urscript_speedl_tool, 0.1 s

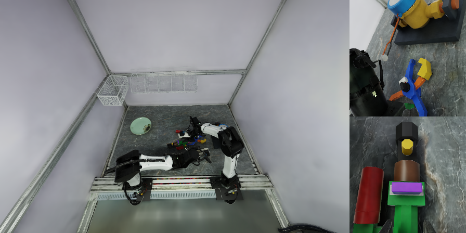R 59 837 410, -70 70 -15, -24 -2 97, 28. L 152 728 304, 59 43 68, 32 65 -69, 0. Camera 889, -1 78 62, 100 1 0

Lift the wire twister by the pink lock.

speedl(in_tool([-0.004, 0.009, 0.028, 0.00, 0.00, 0.00]), a=5) # right
rq_move(178) # right
speedl(in_tool([0.000, 0.000, 0.000, 0.00, 0.00, 0.00]), a=5) # left
rq_move(255) # left
